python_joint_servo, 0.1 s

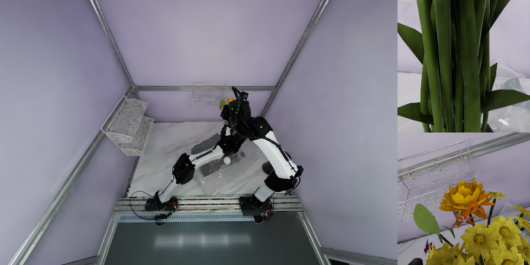R joints 41 96 127 -56 40 33, 384 -114 475, 94 -3 -34, -12 -96 -26, 65. L joints -61 129 119 -19 -60 -27, 406 -129 277, 97 3 -24, 4 -100 4, 29. Camera -122 71 901, 63 -1 -78, -1 -100 0
right.servo_j([0.710, 1.673, 2.221, -0.980, 0.692, 0.575])
right.gripper.move(0.065)
left.servo_j([-1.061, 2.250, 2.081, -0.324, -1.045, -0.468])
left.gripper.move(0.029)

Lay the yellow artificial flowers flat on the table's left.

right.servo_j([0.711, 1.666, 2.227, -0.951, 0.700, 0.577])
left.gripper.move(0.000)
